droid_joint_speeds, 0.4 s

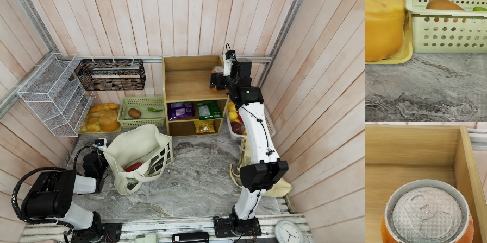R joints 6 104 125 -41 1 0, 517 -258 430, 94 8 -34, 9 -100 0, 92. L joints 3 91 16 58 8 -3, 379 301 86, 96 -9 -28, -7 -99 8, 93. Camera -119 -55 879, 64 -3 -77, -4 -100 0

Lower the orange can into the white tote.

[-0.01, 0.17, 0.19, -0.02, -0.01, 0.00, 0.01, 0.00, 0.00, 0.00, 0.00, 0.00, 0.00, 0.00]
